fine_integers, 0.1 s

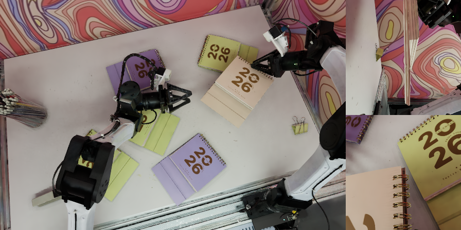R 438 -365 124, 43 66 -61, 49 -74 -45, 14. L 387 -107 109, -14 -99 -1, 2 -1 100, 61. Camera 142 4 790, 28 -7 -96, -25 -97 0
43840,-36479,12445,-23208,-4441,-8080,1412,38745,-10721,10905,15761,-996,-1275,6118

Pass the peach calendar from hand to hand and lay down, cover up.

43840,-36479,12456,-23208,-4443,-8083,0,38386,-11474,11387,15890,-1013,-1088,6044
